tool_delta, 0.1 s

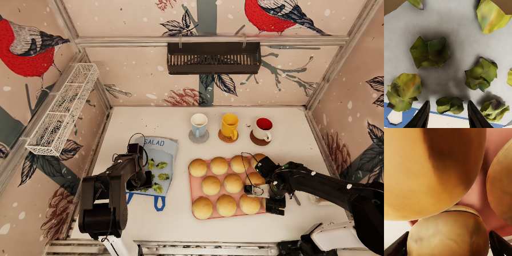R 316 862 292, 12 99 1, 20 -3 98, 93. L -225 881 355, 1 100 1, 99 -1 17, 48. Camera 897, -1 79 61, 100 1 0

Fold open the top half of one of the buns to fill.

R500500499500501500500 L496500509500499500499
